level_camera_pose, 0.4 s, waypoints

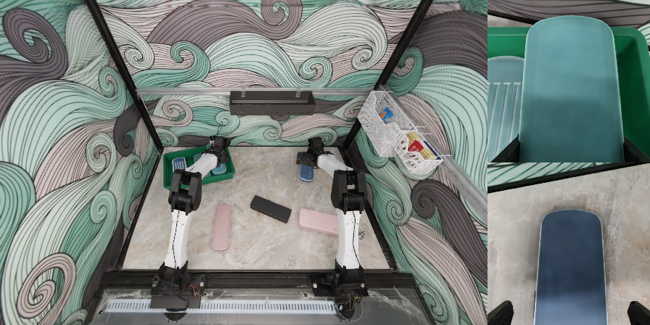R 360 841 721, 14 79 60, 97 1 -23, 94. L -158 819 730, -19 73 66, 96 1 27, 74. Camera 895, 0 76 65, 100 1 0
R590710430514579560597501477094 L460705432481573566596501527074

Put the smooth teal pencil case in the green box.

R590715431514580559597501476094 L461707431482573566597500526034
